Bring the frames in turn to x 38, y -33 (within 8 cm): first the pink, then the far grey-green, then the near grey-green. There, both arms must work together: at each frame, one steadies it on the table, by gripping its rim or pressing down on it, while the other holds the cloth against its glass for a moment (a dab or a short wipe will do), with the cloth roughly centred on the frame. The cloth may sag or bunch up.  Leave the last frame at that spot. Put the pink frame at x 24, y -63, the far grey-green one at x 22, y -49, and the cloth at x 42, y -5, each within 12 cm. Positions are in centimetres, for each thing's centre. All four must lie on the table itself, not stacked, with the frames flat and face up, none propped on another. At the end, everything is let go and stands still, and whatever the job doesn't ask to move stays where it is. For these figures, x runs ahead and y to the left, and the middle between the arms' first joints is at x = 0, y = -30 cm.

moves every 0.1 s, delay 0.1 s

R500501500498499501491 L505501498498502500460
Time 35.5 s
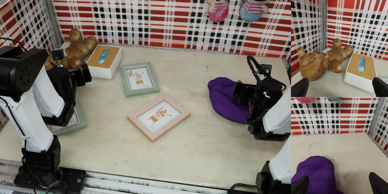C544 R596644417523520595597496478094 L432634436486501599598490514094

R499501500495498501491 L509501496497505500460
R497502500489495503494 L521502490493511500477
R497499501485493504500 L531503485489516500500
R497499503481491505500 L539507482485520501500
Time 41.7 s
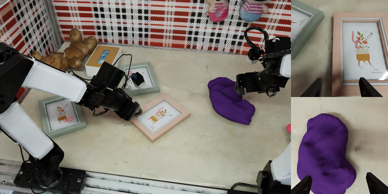C544 R592649416493583555599500511086 L492662404553574542563500422054

L505502506
L506500507
L506500507
L506500508
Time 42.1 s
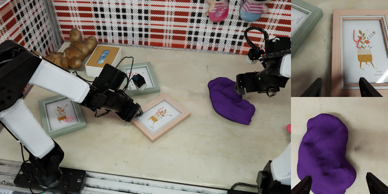C544 R592649416493583555599500511086 L493664405553574542563499422054

L507499509
L508499509
L508498510
L509497511
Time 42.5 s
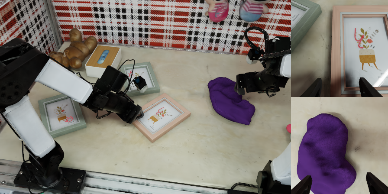C544 R592649416493583555599500511086 L494667405552575541563499422054

L509496511502499498500
L509496512503499498500
L508497511503499498500
L507497510503499498500
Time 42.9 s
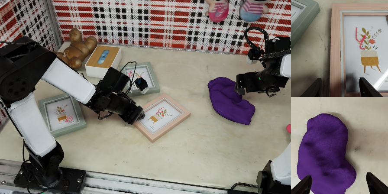C544 R592649416493583555599500511086 L495669406552575541562499422054

L505498509502499498500
L504499508502499498500
L503500507
L502502506
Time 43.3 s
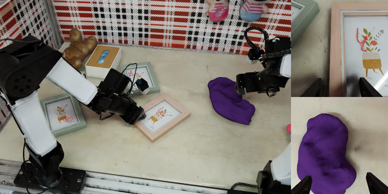C544 R592649416493583555599500511086 L496670407553574542562499422054

L500504504
L499506502
L497509500
L496512499
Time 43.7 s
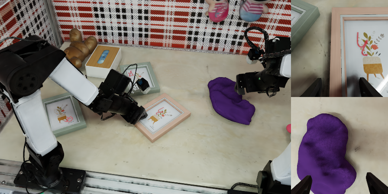C544 R592649416493583555599500511086 L497670408555571543562500422054

L500500500500500500500
L500500500500500500500
hold
hold
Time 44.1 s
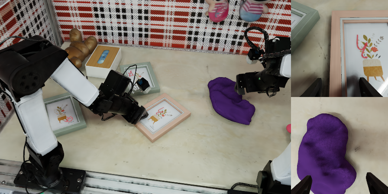C544 R592649416493583555599500511086 L498670409556570544562500422054

L498501499499500501460
L498501499499500501460
L498501499499500501464
L498501499499499501477
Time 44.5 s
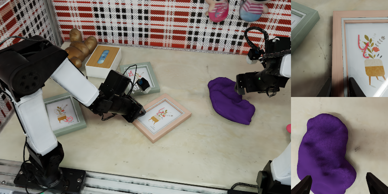C544 R592649416493583555599500511086 L498670409556570544562500421024

L498501499499499501477
L498501499499499501477
L498501500
L498501499
hold
L498501499
L498501499
L498501500
L498501499
L498501499
L498501499
hold
hold
L498501499
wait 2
R500503505500498500500 L499493499
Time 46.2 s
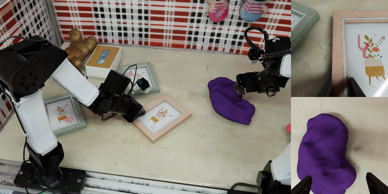C544 R592649416493583555599500511086 L498670409556570544562500421024

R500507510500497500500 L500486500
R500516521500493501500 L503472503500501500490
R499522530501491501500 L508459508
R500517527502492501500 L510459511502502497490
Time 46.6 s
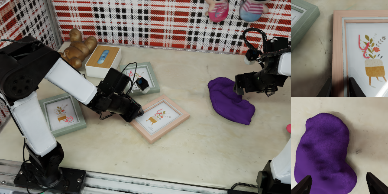C544 R592654420490585552599502516086 L496667407552575541562499422024

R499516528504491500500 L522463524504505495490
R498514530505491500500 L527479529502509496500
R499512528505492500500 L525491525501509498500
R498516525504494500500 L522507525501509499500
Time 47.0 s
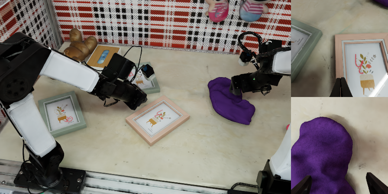C544 R591661429486584552597502523086 L503658414557572540558499419000

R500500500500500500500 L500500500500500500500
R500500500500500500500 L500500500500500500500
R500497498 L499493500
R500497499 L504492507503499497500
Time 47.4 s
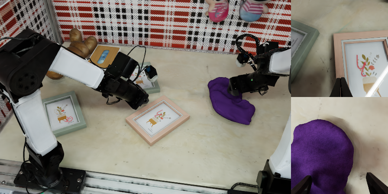C544 R591663430485585551597502525086 L502661413555575536556498417000

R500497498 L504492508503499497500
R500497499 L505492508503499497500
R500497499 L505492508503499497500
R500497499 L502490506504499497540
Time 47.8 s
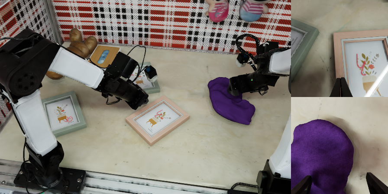C544 R591663430485585551597502525086 L502661413555576536557498418000

R500497499 L500489504504498496540
R500497499 L494486498504497496539
R500497499 L489485492505496495514
R500497499 L492486495504496496508
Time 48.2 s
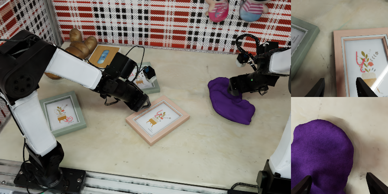C544 R591663430485585551597502525086 L499660410554575537558499418052

R500497499 L492490495504496496500
R500497499 L494494497504496496500
R500497499 L492497495504496496500
R500497499 L496494499505496495500
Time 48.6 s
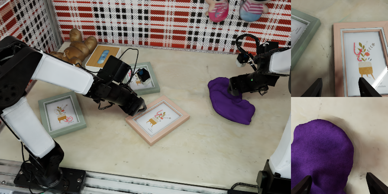C544 R591663430485584552597502525086 L495661406553576538559499420053

L499490503506497494500
L501490505506497494500
R500502499 L501491505506497494500
R500502498 L501492505505497494500
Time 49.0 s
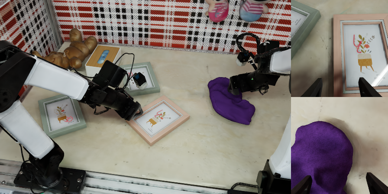C544 R591662430485584552597501525086 L493662404553575540561499421053

R500502499 L502491505505497494500
R500502499 L503490506505498494500
R500502499 L504489507506498495500
R500502499 L505489508506498495500
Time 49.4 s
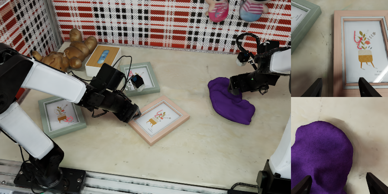C544 R591662430485584552597501525086 L491662402553575541562499421053

R500502499 L506489508505498495500
R500502499 L506489509505498495500
R500502499 L506489509505499495500
R500502499 L506489509505499495500
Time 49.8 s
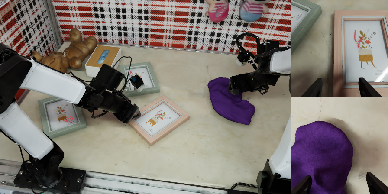C544 R591662430485584552597501525086 L491662402552575541562500422053

R500502499 L506489509505499495500
R500502499 L506489509505499495500
R500502499 L506489509505499495500
R500502499 L506489509505499495500
R500502499 L506490508504499495500
R500502499 L504492506503499496500
R500502499 L503495503502499497500
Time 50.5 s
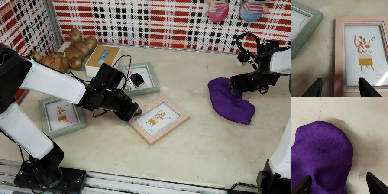C544 R591662430485584552597501525086 L493660404554572544563500422053

L501497502
L501498501
L500498502
L501499501
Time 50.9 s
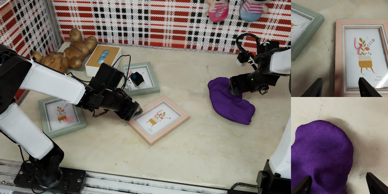C544 R591662430485584552597502525086 L493660404555571545563500422053

hold
hold
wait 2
L500500501
L501502501
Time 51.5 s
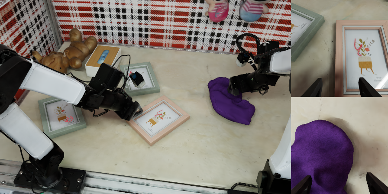C544 R591662430485584552597502525086 L493660404555570545563500422053

L502505502
L503508503
L502510502
L502512502
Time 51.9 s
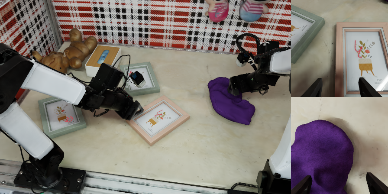C544 R591662430485584552597502525086 L494660405556569545563500422053

L502511502
L503511503
L503511502
L503512502
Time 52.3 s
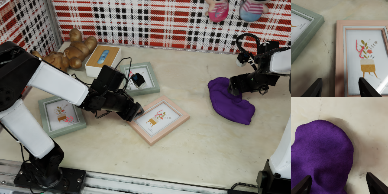C544 R591662430485584552597502525086 L494663406556569545563500423053

L503511502
L503512501
L503512501
L503512500
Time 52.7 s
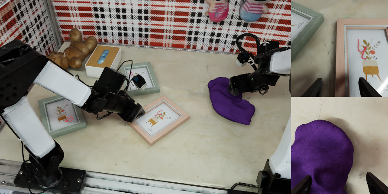C544 R591662430485584552597502525086 L495665407556569546563500423053

L502512500
L501512499
L500512499
L500513499
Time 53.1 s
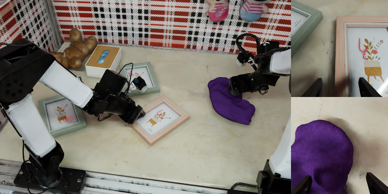C544 R591662430485584552597502525086 L495667407556569546563500423053

L500513499
L500512499
L499513499
L499513499
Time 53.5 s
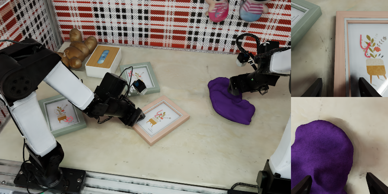C544 R591662430485584552597502525086 L495670406556569546563500423053

L499513499
L498516497
L496519496497500503500
L500500500500500500500
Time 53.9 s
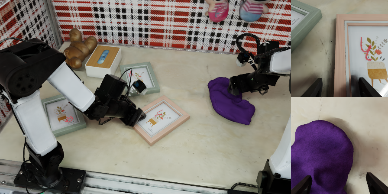C544 R591662430485584552597502525086 L496670408558566548564500423053

L500500500500500500500
hold
L499502499
L499502499499500501460
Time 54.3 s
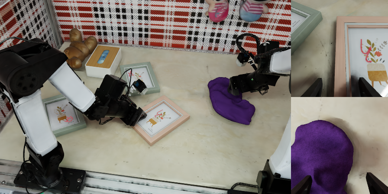C544 R591662430485584552597502525086 L496670408558566548564500423053

L499502499499500501460
L499502499499500501465
L499502499499500501477
L499502499499500501477
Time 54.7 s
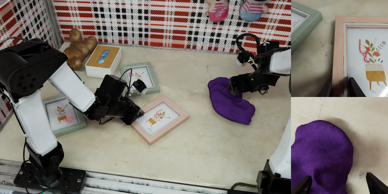C544 R591662430485584552597502525086 L496670408558566548564500423024

L499502499499500501477
hold
L499502499
L499502499
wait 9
R499502502 L499494500
R499504504 L499486500
R498508508501499500500 L502472502
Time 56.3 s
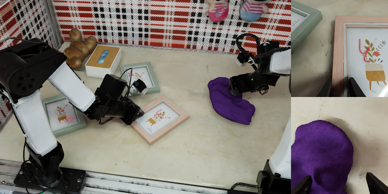C544 R591662430485584552597502525086 L496669407557567547564499423024

R497512512 L507459506502502499490
R497509512 L510460509503502497490
R497507515503499500500 L522464520505506495490
R496504519504499500500 L531473528504509495490
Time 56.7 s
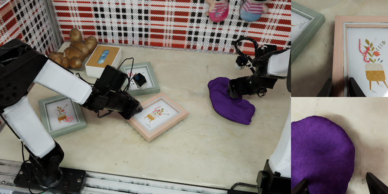C544 R592668431485585550597502525086 L496662408554571545564500423024

R495502520505499500500 L533478528504510495490
R494501519504499500500 L535488532505511494490
R494498519505499500500 L535497531505512493490
R495495518504499500500 L532499527505511493490
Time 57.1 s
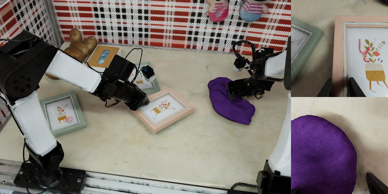C544 R591671433485585551597502525086 L503663415556573539558499419024

R496494515504499500500 L527503522507509492490
R496493513503499500500 L524503519509507490490
R496494511503499500460 L520507516508506490490
R496494510503499500460 L515510513507504492490
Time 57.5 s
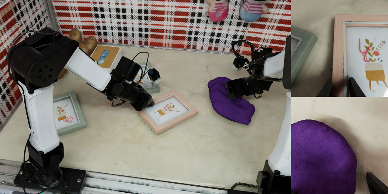C544 R591671435485584552597502526067 L508669418560571536553498416024

R496494509503499500460 L509505509506503494490
R495498504500499500460 L506503506505502496490
R495500502499499500463 L504502504504502497490
R495500502499499501474 L503502504504502497490
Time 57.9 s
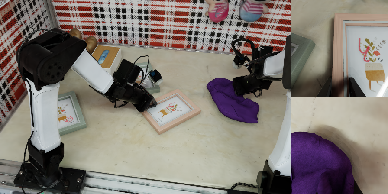C544 R591670437486582555597500525027 L509670420562569537552498415024

R494499502499499501474 L503502504503502497490
R494499502499499501474 L503502504503502497490
R494489502 L503502504503502497490
R494479502 L503502504503502497490
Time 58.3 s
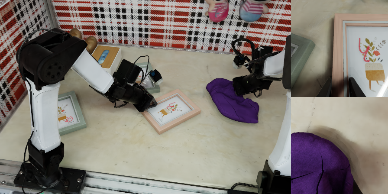C544 R592670437486582555597500525027 L509670420562569537552498415024

R494464502 L503502504503502497490
R494451502 L502502503503501498490
R494445502 L501502503503501498490
R490439500502500501490 L501503503503501498490
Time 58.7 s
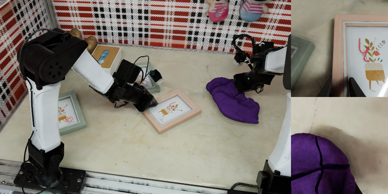C544 R592663437486584553597501525027 L510670420563568537552498414024

R485441495500501503490 L501502503503501498490
R485455494499501503490 L501503503
R476468487496504506490 L500503502
R467479480494507508490 L500503502
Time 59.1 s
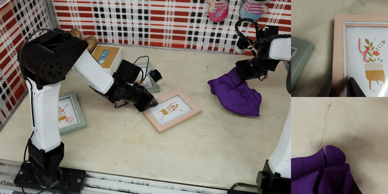C544 R589651437484583553597503524017 L510670420564567537551499414024

R465483478493507508485 L500503502
R462486475493509510487 L500503502
R463491473492510511487 L500503502
R461495470491512512487 L500503502
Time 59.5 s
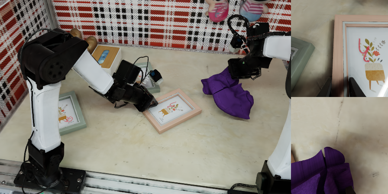C544 R577649431481586548598513517015 L510670420565566537551499414024

R471495478494509509490 L499503502
R471493479495509509490 L499503501
R469492479495510510490 L498503500
R462493475495511512490 L498503500
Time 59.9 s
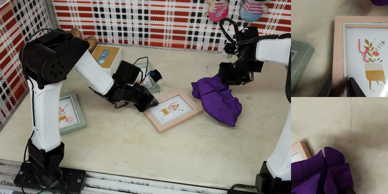C544 R568651424477587543597522507015 L511669420566565538550499414024

R469491481497508509490 L498503500
R470491482497509510490 L498503500
R469490484498510511490 L498503500
R461492478497510513490 L498503500
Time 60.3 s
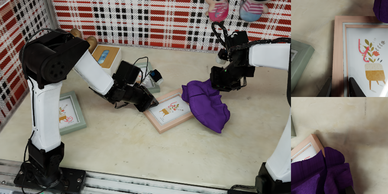C544 R558652417473588539595530498014 L511670420566565538550499414024

R469490485499508510490 L498503500
R471491490500508510490 L498503500
R473492494501508510490 L498503500
R471494493501506510490 L498503500
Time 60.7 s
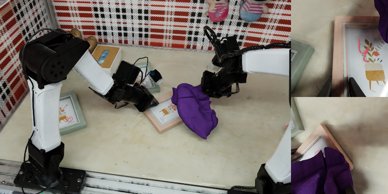C544 R549654412468587537592538490014 L511670421566565538550499414024

R473493493501505509490 L498503500
R481489499503504507490 L498503500
R484489503503503506490 L498503500
R485490505504502505490 L498503500
